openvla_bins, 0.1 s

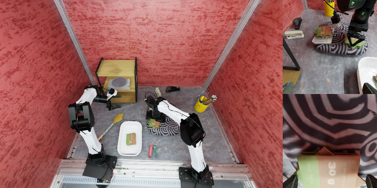R 108 208 883, 4 64 77, 97 15 -17, 86. L -162 55 847, 93 16 33, 9 76 -64, 87. Camera 883, -1 -65 -76

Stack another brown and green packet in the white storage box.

128 128 128 128 128 128 255 128 128 128 128 128 128 254
